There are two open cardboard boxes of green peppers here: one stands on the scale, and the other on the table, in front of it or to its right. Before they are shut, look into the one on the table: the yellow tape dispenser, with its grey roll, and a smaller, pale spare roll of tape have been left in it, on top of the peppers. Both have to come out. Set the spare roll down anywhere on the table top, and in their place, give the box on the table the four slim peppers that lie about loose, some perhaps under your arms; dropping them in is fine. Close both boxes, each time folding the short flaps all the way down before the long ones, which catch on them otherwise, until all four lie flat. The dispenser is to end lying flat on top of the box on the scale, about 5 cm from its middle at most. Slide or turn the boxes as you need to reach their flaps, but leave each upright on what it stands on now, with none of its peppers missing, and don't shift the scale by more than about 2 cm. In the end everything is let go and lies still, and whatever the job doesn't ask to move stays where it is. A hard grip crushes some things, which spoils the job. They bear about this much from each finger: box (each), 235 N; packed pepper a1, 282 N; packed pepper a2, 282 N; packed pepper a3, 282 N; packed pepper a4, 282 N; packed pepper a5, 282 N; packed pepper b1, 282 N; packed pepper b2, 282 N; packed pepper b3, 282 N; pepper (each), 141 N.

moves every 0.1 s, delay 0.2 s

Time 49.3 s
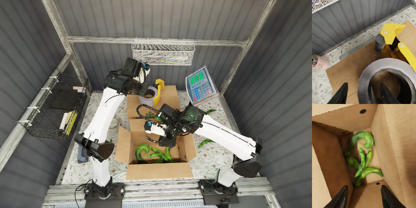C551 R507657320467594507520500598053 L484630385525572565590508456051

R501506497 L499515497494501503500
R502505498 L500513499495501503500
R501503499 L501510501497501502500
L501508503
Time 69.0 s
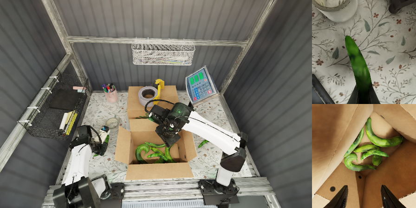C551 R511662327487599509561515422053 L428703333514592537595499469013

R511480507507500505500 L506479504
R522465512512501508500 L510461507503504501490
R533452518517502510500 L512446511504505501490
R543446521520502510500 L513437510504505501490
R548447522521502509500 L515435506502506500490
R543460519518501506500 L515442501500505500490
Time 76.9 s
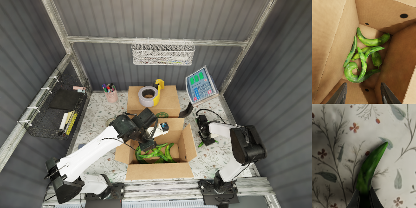C551 R591721354534593514533502406013 L498662321539591515539499408053

R501448494503499503490
R500444493503498503490
R500460492501498503490
R499476491
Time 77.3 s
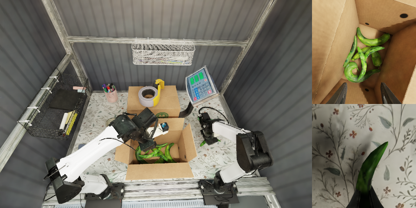C551 R591712353533593516533504406013 L498662321539591515539499408053

R499490493
R498492496
R498492499
R497492501
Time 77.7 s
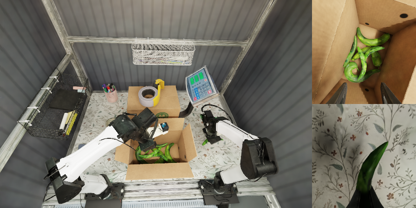C551 R592706351532593515533504406013 L498662321539591515539499408053

R498492502
R498492503
R499495503
R500498501
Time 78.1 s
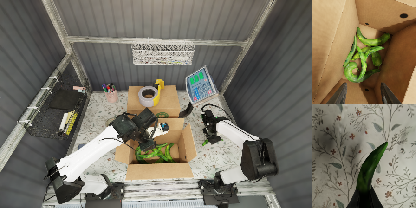C551 R592705350531594515534504406013 L498662321539591515539499408053

hold
hold
hold
R498495496501496500490 L495497502500499500460
R496490492502492500490 L489494504500498499460
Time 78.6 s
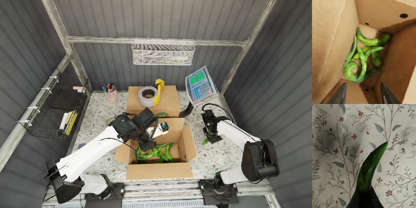C551 R591704351530594516534505406013 L498662321539591515539499408053

R491480487503485501490 L482490506501497498464
R488476482502480501490 L477487507501496498485
R483473480500476500490 L476486506501497497500
R480472480498474500490 L477487505500497497500
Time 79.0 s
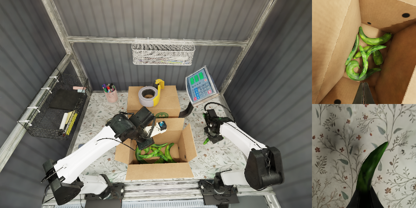C551 R590697350528593524541511409013 L495660322539591517542500409001

R485482485496480499490 L485493503
R484478490498480499490 L486493502499499498500
R481473492499478499490 L485493502499499498500
R483477493500481500490 L486494502
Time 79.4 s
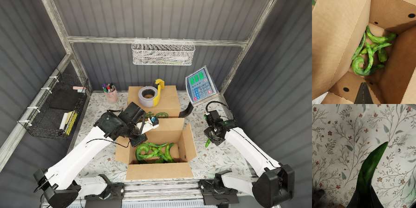C551 R585688345521593530560512421013 L488655324540589521546500411000

R482472494501481500490 L485492502500499498500
R481471493500479500490 L484491502500499497500
R482476494499482500490 L486493503
R481473494500480500490 L485493503500499497500
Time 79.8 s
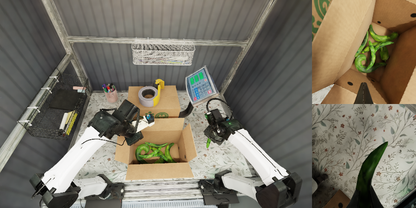C551 R580680343515592535573514433013 L484653326541588523549500413000

R479472492500479500490 L485492502500499497500
R481476494500482500490 L487494502
R480473495501480500490 L486492502499500497500
R479471493500479500490 L485492502499500497500
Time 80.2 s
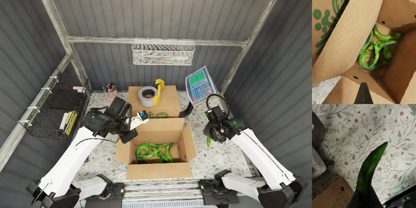C551 R574670341507592539585515449013 L478650327541587526553500415000

R481476495500481500490 L487494502
R478474495500480500490 L487495501499499497500
R476476494499478499490 L485494501499499496500
R478481496499482499490 L487495501500499497500
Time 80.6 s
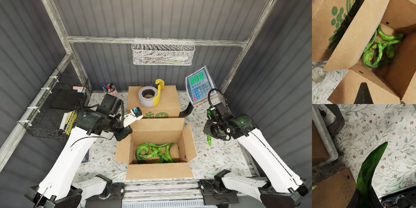C551 R569660339499591542593517466013 L473647329542586529556500417000

R476478496500480499490 L486493501500499496500
R475477494500478499490 L485493501500500496500
R477481496500482499490 L487495502500499496500
R474480496501480500490 L487496502500500496500
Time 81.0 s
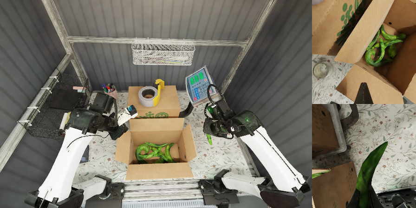C551 R562651337492590542597516484013 L467645330542585531560500420000

R471480494500478499490 L486497501499500495500
R475485497500482500490 L488497502499500496500
R470486496501480500490 L487498502500500495500
R466488494500478499490 L486501503499500495500
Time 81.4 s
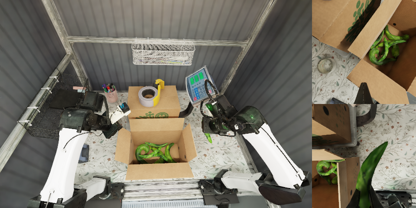C551 R555643335483589541599517504013 L461643331542584535564500423000

R455487493501474499490 L480504504498498494500
R451488494501473499490 L481507504498498494500
R451496493501473498490 L483512503497499493500
R450500492501474498490 L485516503497500492500
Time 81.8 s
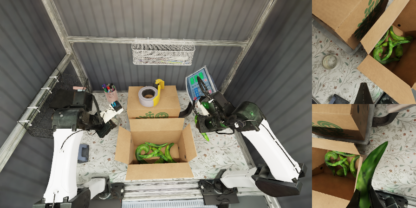C551 R546638332475589538595516526013 L454642333542582538568499427000

R450506492501474497490 L488523501495501491500
R449510492501473497490 L491525501494502490500
R450516493502473498490 L495526499494502489500
R450520493502472499490 L497526498493502489500
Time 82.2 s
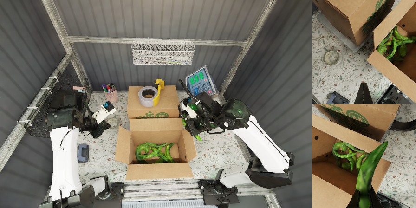C551 R533638328470590530585512551013 L447646333544581539571495430000

R453526493503472499490 L502525496493503489500
R454533493503471498490 L505523496493503488500
R456538493503471498490 L509523494492503487500
R458537494503472499490 L511522493492502487500
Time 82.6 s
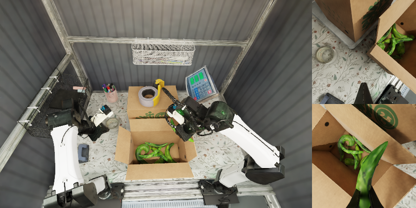C551 R523644324468592523570507571013 L445652332548580534571487431000

R465527497503479501490 L510516495494502489500
R468523497502481502490 L512512495494502489500
R471521497502483502490 L513510495495502489500
R472523495501484501490 L514511494494502489500
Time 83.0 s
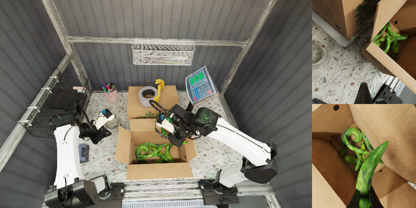C551 R516654322468593516551503586013 L446658330554579528569478431000

R474523495501486501490 L513510494494502490500
R478518496500489501490 L511507496496501491500
R482512497500492502540 L513506495495501491500
R484508498500495503540 L514507494495502491500
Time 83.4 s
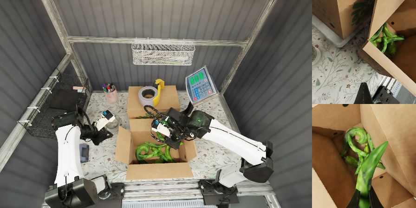C551 R512659321467594513540501592013 L448660329558577526567473431000

R486508498499496502531 L514506494495502491500
R487509498499497502500 L514506494494501491500
R488508497499497502500 L514506493494500491500
R490508498 L514506493494500491500
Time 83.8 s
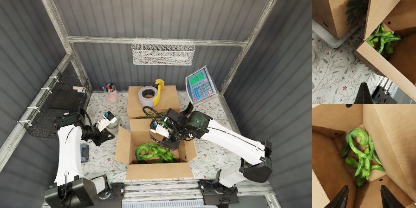C551 R511660321466593513536500593052 L450661328561576523565469430000

R493505499 L511505495495500491500
R496502500 L509502497496499492500
L507502497497499493500
L507502497496499494500
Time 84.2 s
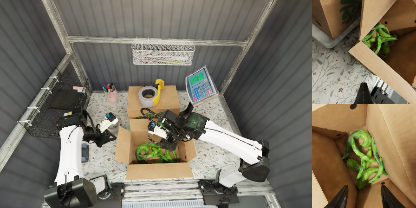C551 R508662320465593512534501594053 L452663327563575520563466430000

L506502497496499494500
L506502497496499494500
L505502498497499495500
L504501498497500496500
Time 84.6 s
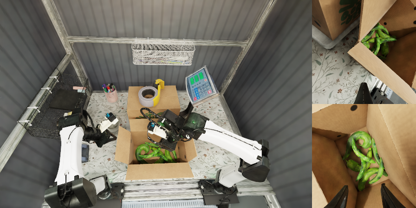C551 R508662320464593512534501594053 L453663327564574520563464431000

L502500499498500498500
hold
hold
hold
